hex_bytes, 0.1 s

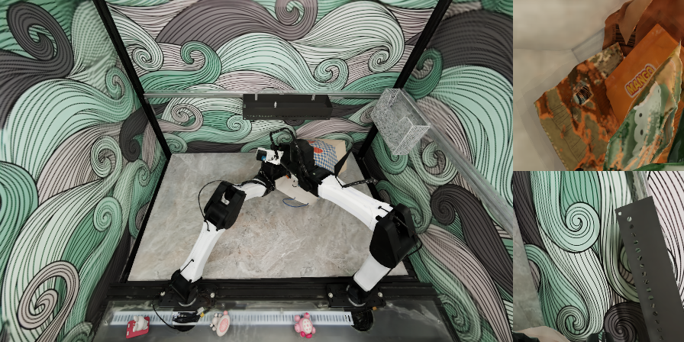R 69 554 603, -45 22 86, 25 -90 36, 4. L 215 686 664, 86 -3 52, -3 100 9, 15. Camera 887, 0 76 65, 100 0 0

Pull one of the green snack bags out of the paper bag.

800800800800800800FFF7FE7F3800800800800B55
